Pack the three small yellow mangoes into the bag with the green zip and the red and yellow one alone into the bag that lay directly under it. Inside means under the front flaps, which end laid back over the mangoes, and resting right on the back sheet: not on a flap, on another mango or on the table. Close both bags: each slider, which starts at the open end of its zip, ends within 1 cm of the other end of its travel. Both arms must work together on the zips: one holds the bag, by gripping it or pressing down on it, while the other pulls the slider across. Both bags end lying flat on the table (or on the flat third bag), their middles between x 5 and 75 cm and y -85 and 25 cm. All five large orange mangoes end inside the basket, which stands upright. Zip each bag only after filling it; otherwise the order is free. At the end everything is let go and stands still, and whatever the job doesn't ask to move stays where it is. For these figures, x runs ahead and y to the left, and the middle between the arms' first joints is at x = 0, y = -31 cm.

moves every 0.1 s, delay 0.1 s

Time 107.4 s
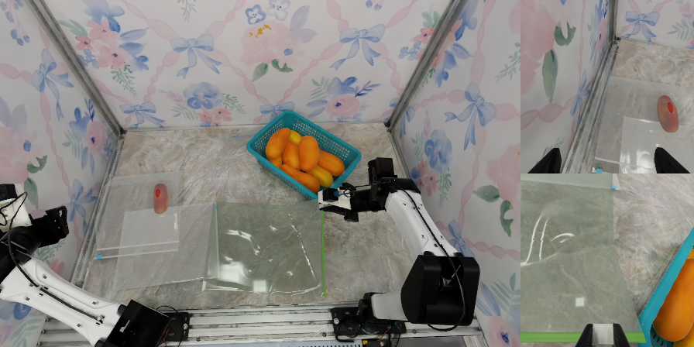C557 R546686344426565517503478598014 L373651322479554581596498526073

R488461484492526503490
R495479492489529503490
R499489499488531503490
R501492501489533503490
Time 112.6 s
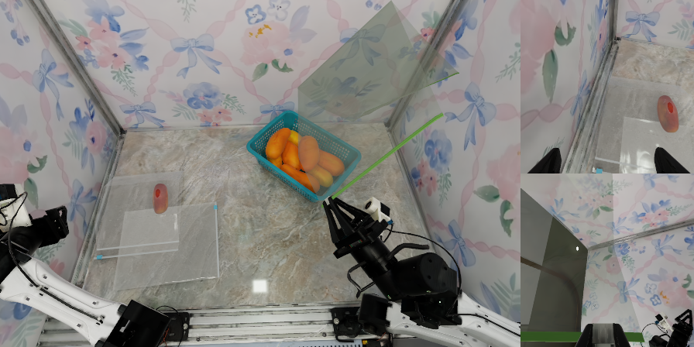C557 R535622313443469576455589502014 L373651322479554581596498526073

R497501500
R497502499
R497502499
R498502499
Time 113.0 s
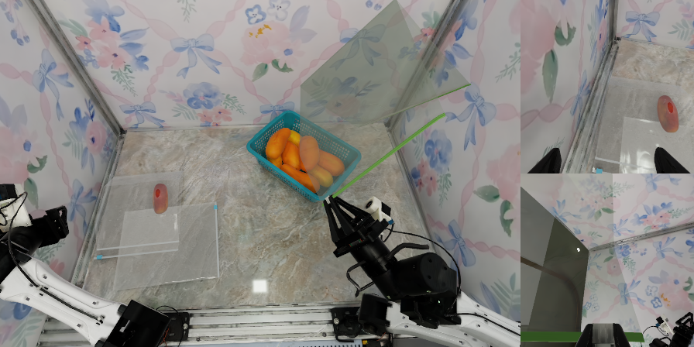C557 R534622313444469577455589503014 L373651322479554581596498526073

hold
hold
hold
hold
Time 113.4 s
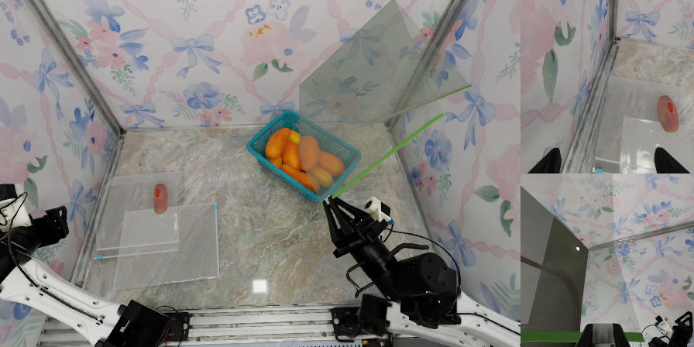C557 R534622313443469576456590503014 L373651322479554581596498526073

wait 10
R502500499495498493490
R503501498491496487490
R505498495487494482490
R504501494486493480490
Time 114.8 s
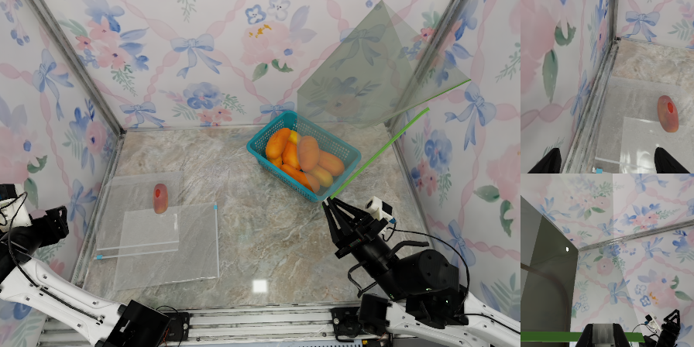C557 R535621313440477577463593499014 L373651322479554581596498526073

R501510493484492477490
R499518493482491475490
R498519492481491474490
R498518490481491475490
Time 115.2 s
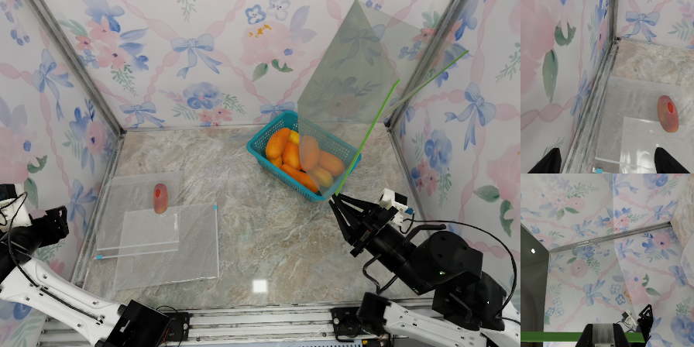C557 R536619312435500576484598486014 L373651322479554581596498526073

R496518489481490476490
R497520490482491476490
R497519491488490476490
R496518490494487477490
